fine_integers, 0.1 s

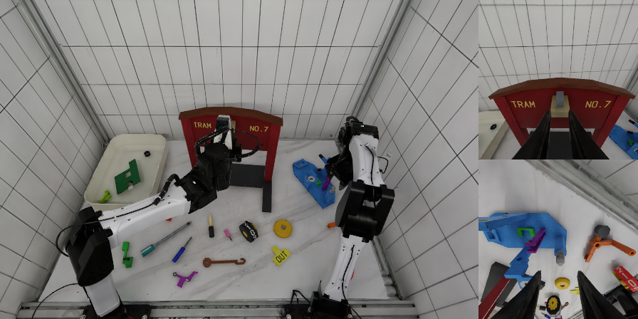R 399 -417 138, 1 0 -100, -88 -47 -1, 51. L 432 -28 356, 100 -9 0, -9 -100 -1, 25. Camera -120 -62 880, 64 0 -76, 0 -100 0
39927,-41712,13781,-26883,16125,-181,5078,43161,-2788,35552,21826,-1047,21794,2541

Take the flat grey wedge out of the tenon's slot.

39913,-41708,13779,-26881,16131,-171,4998,43073,-2802,35677,21672,-1016,21820,2602
